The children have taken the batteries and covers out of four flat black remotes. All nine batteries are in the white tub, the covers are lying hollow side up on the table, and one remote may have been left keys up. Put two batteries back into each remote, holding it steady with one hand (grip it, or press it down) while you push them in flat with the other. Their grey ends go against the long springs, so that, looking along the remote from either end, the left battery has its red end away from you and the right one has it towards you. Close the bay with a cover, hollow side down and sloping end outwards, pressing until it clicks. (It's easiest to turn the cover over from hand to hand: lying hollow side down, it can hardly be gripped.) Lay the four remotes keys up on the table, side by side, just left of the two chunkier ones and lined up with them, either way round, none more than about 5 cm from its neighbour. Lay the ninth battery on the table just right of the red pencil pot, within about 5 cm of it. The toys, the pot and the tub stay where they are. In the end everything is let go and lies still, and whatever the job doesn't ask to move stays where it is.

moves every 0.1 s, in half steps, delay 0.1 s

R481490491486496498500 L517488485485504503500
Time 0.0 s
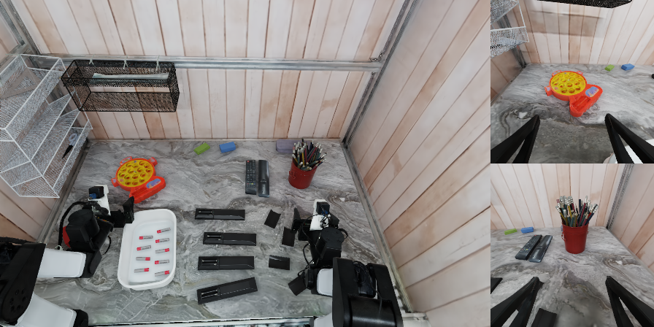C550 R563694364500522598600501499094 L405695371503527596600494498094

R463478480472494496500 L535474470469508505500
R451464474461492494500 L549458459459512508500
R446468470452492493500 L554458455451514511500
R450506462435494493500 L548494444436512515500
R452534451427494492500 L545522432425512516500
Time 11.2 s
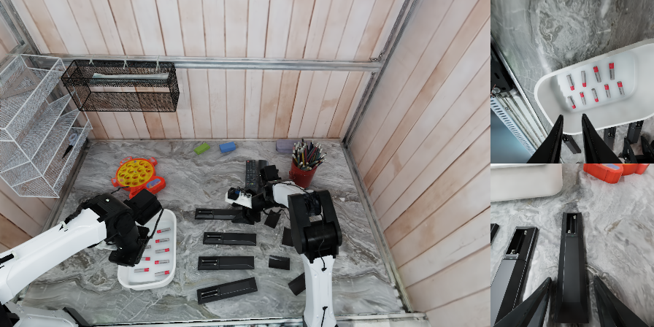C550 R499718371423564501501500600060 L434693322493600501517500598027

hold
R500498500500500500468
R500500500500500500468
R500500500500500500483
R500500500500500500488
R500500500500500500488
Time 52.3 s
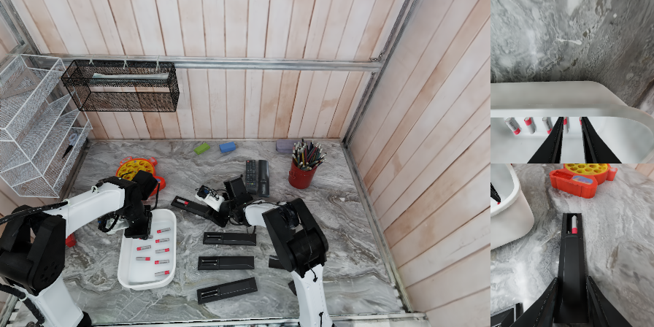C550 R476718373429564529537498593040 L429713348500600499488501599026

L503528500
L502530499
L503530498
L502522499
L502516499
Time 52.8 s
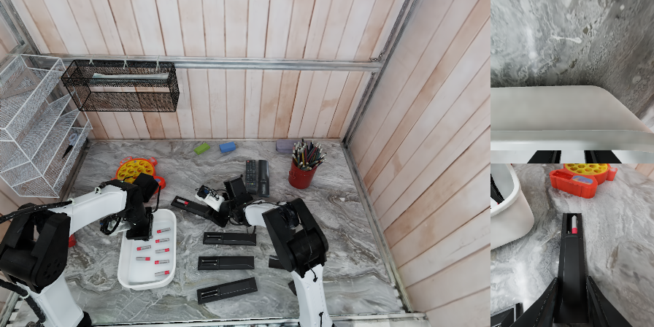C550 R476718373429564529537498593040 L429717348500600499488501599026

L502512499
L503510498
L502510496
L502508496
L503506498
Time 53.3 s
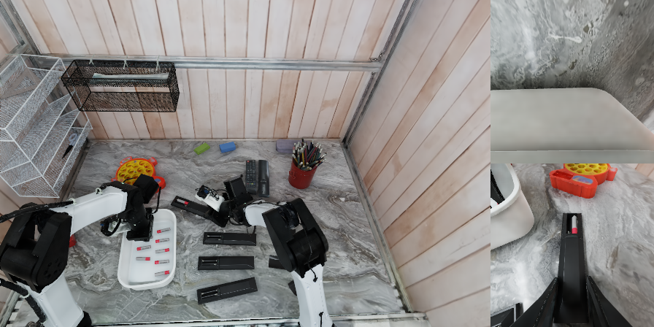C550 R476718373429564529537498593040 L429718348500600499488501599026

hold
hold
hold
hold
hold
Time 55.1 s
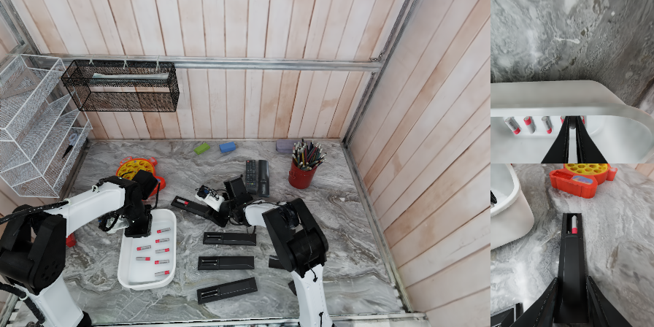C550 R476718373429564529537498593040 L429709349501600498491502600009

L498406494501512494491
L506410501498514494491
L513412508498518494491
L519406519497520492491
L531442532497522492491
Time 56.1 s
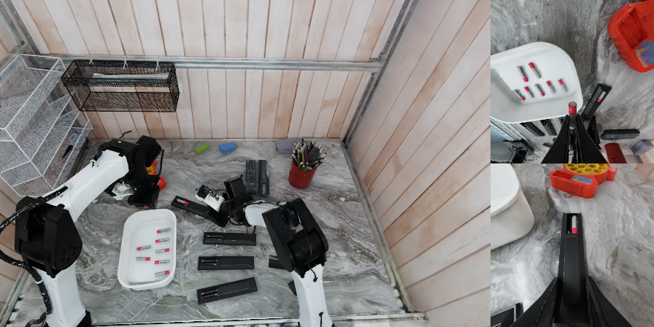C550 R476718373429564529537498593040 L438692363509600497511502599009

L561498559501522492491
L549502543500518493491
L547510537500518493491
L547514537498520491491
L556518553500522490491
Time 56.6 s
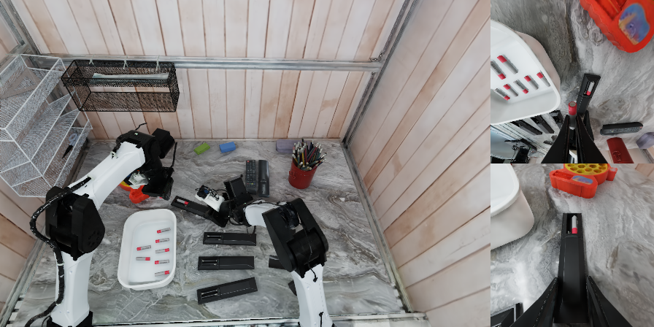C550 R476718373429564529537498593040 L446694373513599497521500598009

L546514538501518492491
L533530515498518494491
L520534497498516494491
L518538501501514494491
L519544506502512493491
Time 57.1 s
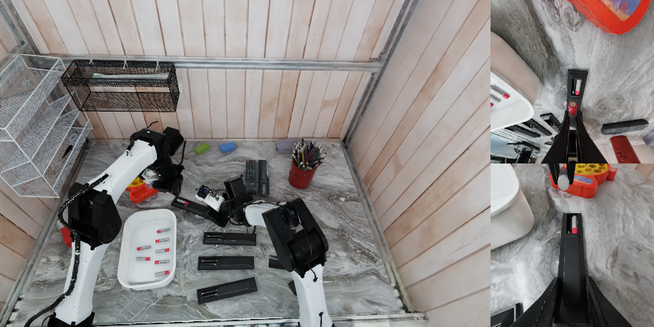C550 R476718373429564529537498593040 L452701379516599495530500595009

L519536513505510494491
L521530515505510494491
L518520514505508494491
L514518509504506495491
L514518505
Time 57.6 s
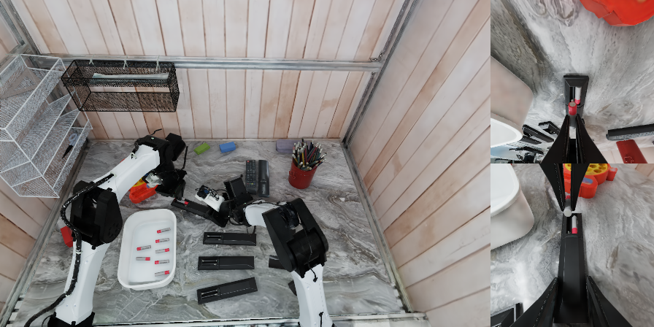C550 R476718373429564529537498593040 L453707380518598494535499594009

L511520504
L511520504
L511518504
L511514504
L511508504
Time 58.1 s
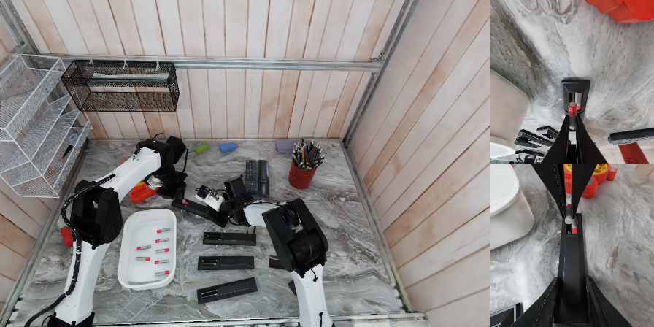C550 R476718373429564529537498593040 L453711380518598494536499593009

L511504504
L510504503
L508504501
L508504501
L508504501
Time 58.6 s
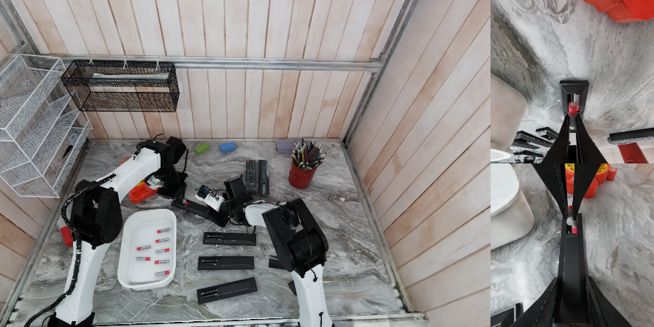C550 R476718373429564529537498593040 L453711381519598495536498593009

L507502500
L506500498
L504496499
L503496500
L500496503
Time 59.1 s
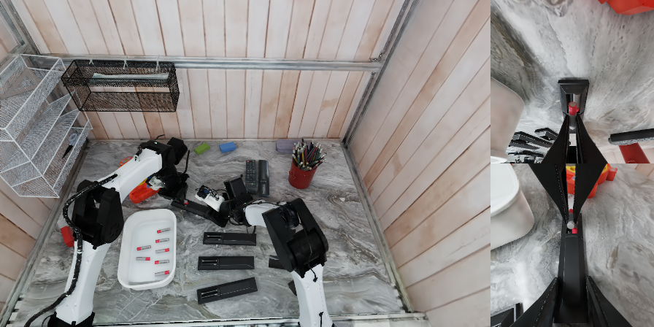C550 R476718373429564529537498593040 L454712381519598495536498593009

L498496501
L498496501
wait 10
L500504500
L500508497498500501491
L500514497
L499514496497500502491
L499518496
L498522494494500502491
L498522494494500502491
L498520494494500502491
L498520494494500502491
L498520494494500502491
L498520494494500502491
L498520494494500502491
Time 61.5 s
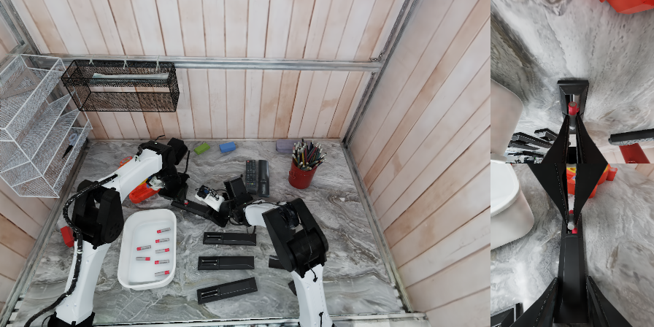C550 R476718373429564529537498593040 L454713381519598495537498593009

L499518496
L499510496
hold
hold
hold
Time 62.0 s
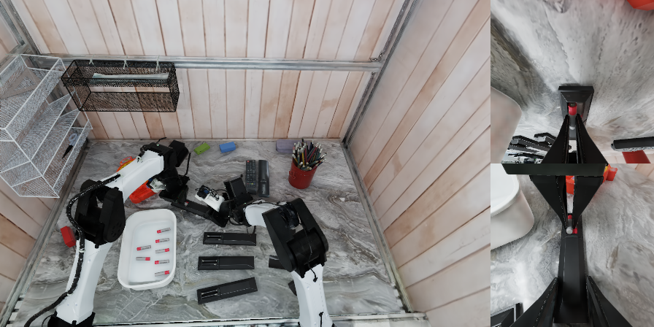C550 R476718373429564529537498593040 L454715380518598492537501593009

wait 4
L494498502
L489498506
L489498506
L494498505
L494498505
L494498505
L494498505
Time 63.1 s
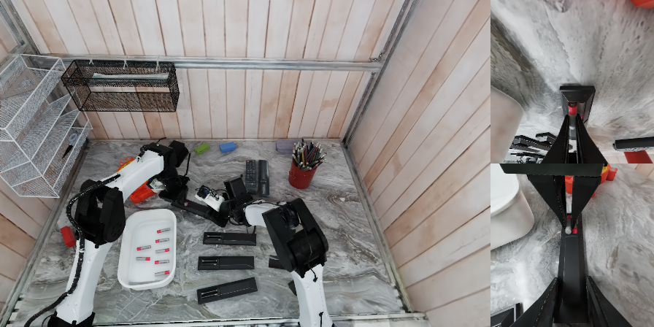C550 R476718373429564529537498593040 L454715380518598492538501593009

L495498506
L496498505
L496498505
L498498504
hold
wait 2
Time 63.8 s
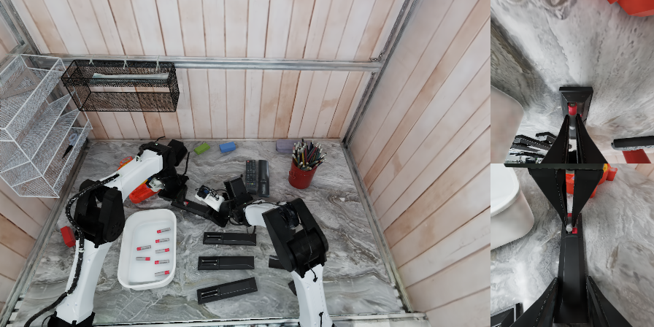C550 R476718373429564529537498593040 L453715380519598492537500593009

hold
hold
L500502500500500500514
L500502500500500500508
L500500500500500500506
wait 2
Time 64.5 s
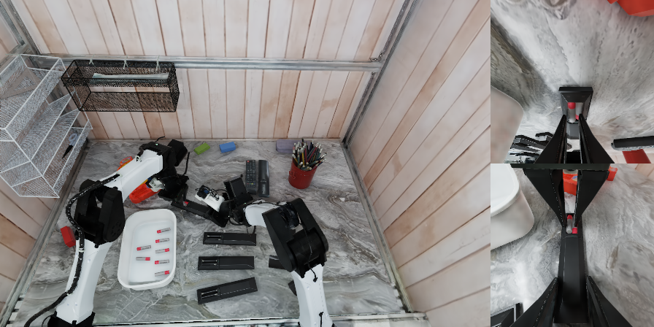C550 R476718373429564529537498593040 L453715380519598492537500593017

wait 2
L501472504507500500500
L504442509515500497500
L503436510516500495500
L506442508519500506500
L509450506522500516500
L510464503522498526500
L512474499522498533500
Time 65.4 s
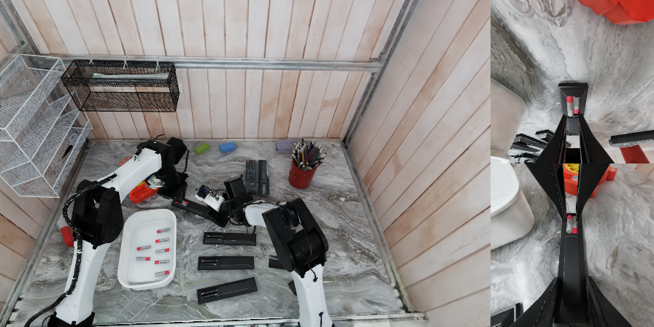C550 R476718373429564529537498593040 L453712381514599496537498593017

L510480500517498527500
L501486504513496518500
L493484508510496510489
L492484509508496507489
L493484508508496504495
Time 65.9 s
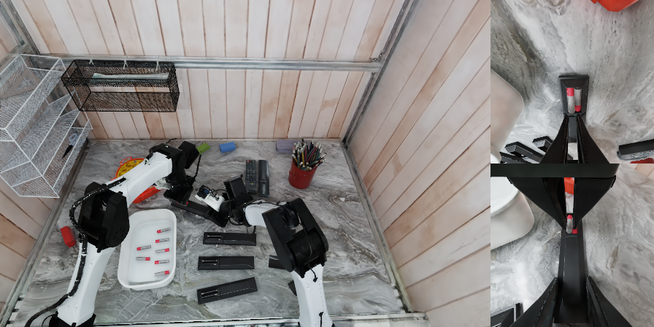C550 R476718373429564529537498593040 L456713379504600500539498592008

L493484508508496504500
L495484506508496504500
L495484506507498502500
L495500504502498503500
L496516498498498504500
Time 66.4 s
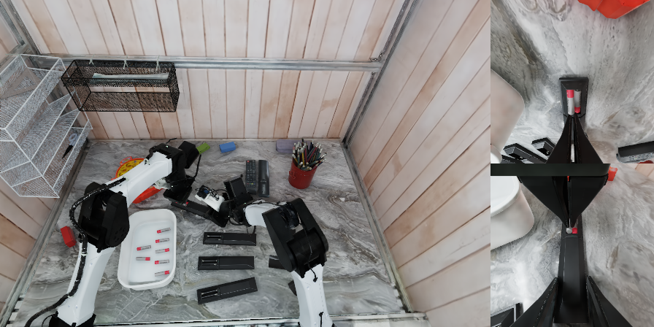C550 R476718373429564529537498593040 L455713380502600501538498592003

L496528495495500506500
L495540494492500506500
L494554489488500507500
L494564485486500508500
L493566480486500508500
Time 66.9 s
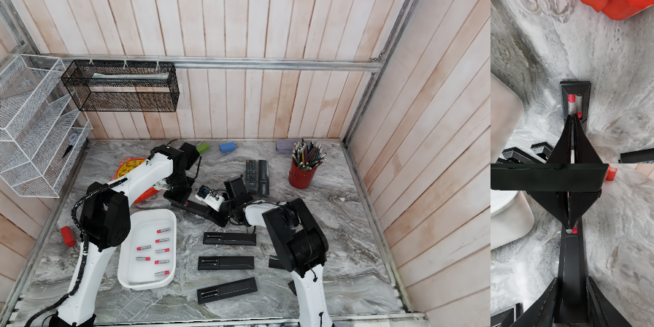C550 R476718373429564529537498593040 L455715380501600500538500593003

L491564477486500508500
L490572473483500507500
L487578469482500509500
L486584468480500510500
L484588465480500510500
L484592462478500511500
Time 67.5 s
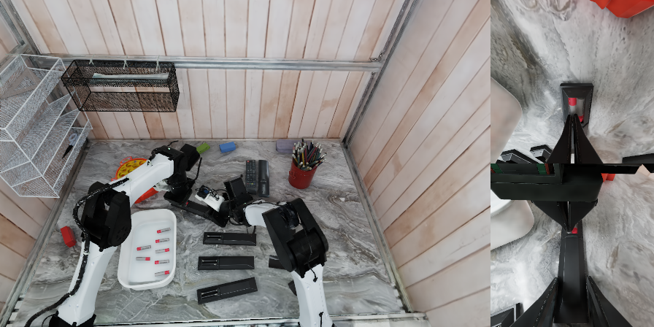C550 R476718373429564529537498593040 L455716379501600499538501593003

L482598459477500512500
L481602457474500512500
L481602457474500512500
L481602457474500512500
L481602457474502512500
L481602457474502512500
L481602457474500512500
L481602457475500513500
L481602457474500512500
L481602457474502512500
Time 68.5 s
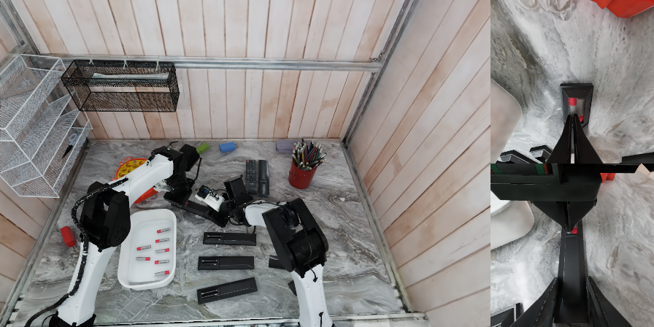C550 R476718373429564529537498593040 L455716379501600500537500593003

L481602457474502512500
L485574466480500510500
L489544476488500507500
L493522483492500503500
L497496492500500500500
L501468502506500498500
L504446509511500494500
R500498500500500500520 L504448509511500494500
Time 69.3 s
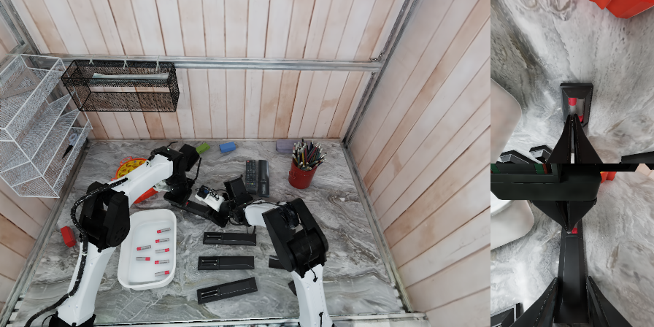C550 R476718373429564529537498593040 L455716380501600501537499593003

R500498500500500500520 L504450509511500494500
R500500500500500500515 L503462508509500496500
L504472505506500498500
L502476503
L502476503
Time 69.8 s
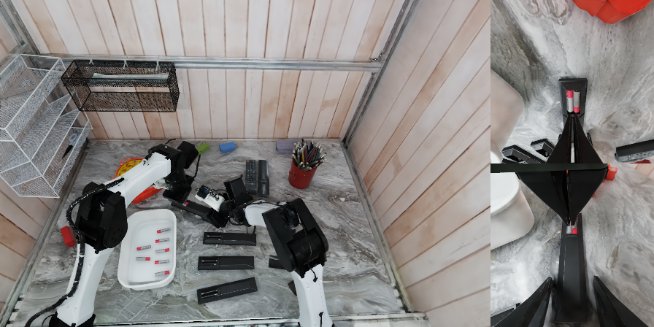C550 R476718373429564529537498593059 L455712380502600503537496593003

R517474493 L502470503
R532450486 L502464503
R534446482 L501470502
R537444480 L503468498501502487540
R538456474 L502462493498504477540
